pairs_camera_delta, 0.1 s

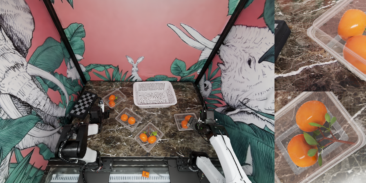R 386 229 786, 13 19 97, 85 48 -20, 80. L -276 139 929, -10 -35 93, 98 11 15, 80. Camera 882, 1 -64 -77

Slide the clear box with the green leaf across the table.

R: position x=-18 y=-4 z=+2 rotation rx=-0.8 ry=-7.6 rz=-11.9 grip=-1 | L: position x=+20 y=+11 z=-20 rotation rx=-4.2 ry=+3.3 rz=+6.8
